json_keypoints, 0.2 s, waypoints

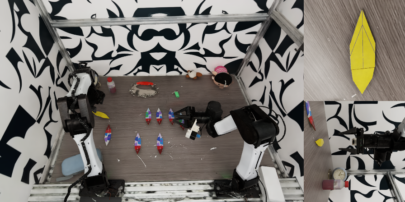R 297 -39 150, 1 100 -1, 1 1 100, 57. L 398 386 99, -2 0 -100, 91 -41 -2, 56. Camera -148 70 882, 60 1 -80, 1 -100 -1
{"right": {"points": [296.6, -158.5, 151.1, 296.9, -38.9, 111.5, 297.9, -38.2, 188.6]}, "left": {"points": [400.2, 386.0, 218.8, 433.1, 370.6, 98.2, 363.2, 401.8, 99.5]}}

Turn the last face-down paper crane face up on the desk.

{"right": {"points": [296.6, -158.5, 151.0, 296.9, -38.9, 111.3, 298.0, -38.2, 188.5]}, "left": {"points": [400.9, 384.2, 205.3, 442.1, 365.2, 85.0, 357.4, 402.2, 85.6]}}
